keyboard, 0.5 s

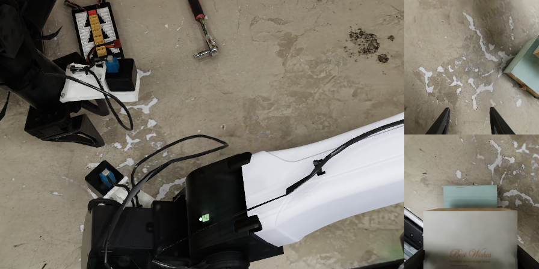R -59 634 206, -31 91 29, 67 0 74, 90. L -141 627 374, 49 87 -4, -4 -2 -100, 49. Camera 725, 0 87 50, 100 0 0

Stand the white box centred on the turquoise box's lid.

R> a19 f6 w14 x2
